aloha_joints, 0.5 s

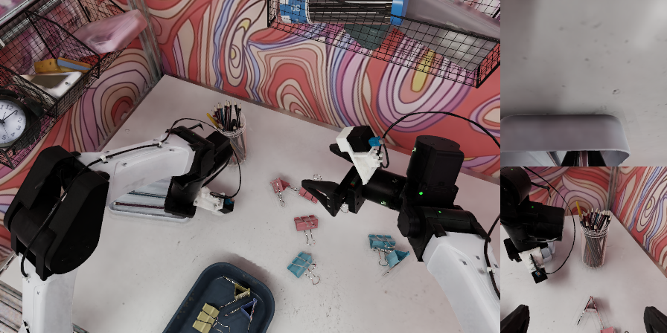R joints 18 120 95 -8 -55 -27, 476 -8 215, 22 92 -32, 97 -24 -2, 93. L joints -12 125 88 -65 -16 59, 356 277 22, -14 31 -94, -95 -32 3, 5. Camera 135 -10 722, 48 21 -85, 40 -92 0
[-0.212, 2.175, 1.542, -1.141, -0.284, 1.035, 0.06, 0.319, 2.100, 1.658, -0.139, -0.952, -0.467, 1.00]

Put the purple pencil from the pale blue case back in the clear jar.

[-0.205, 1.968, 1.787, -1.402, -0.291, 0.927, 0.00, 0.319, 2.100, 1.658, -0.139, -0.952, -0.467, 1.00]
